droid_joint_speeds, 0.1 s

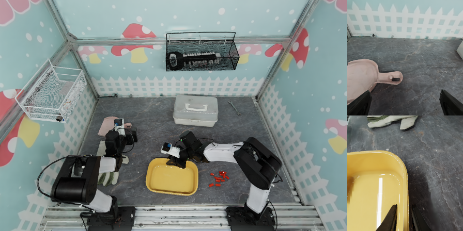R joints 45 107 54 0 -33 -25, 239 57 51, -1 74 -67, 99 -10 -13, 22. L joints -3 88 22 47 1 -3, 393 287 111, 94 -5 -34, -3 -100 6, 89. Camera -117 39 879, 62 -1 -78, 0 -100 1

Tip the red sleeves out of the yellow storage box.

[-0.06, -0.24, 0.03, -0.30, -0.08, -0.06, 0.55, 0.00, 0.00, 0.00, 0.00, 0.00, 0.00, 0.00]
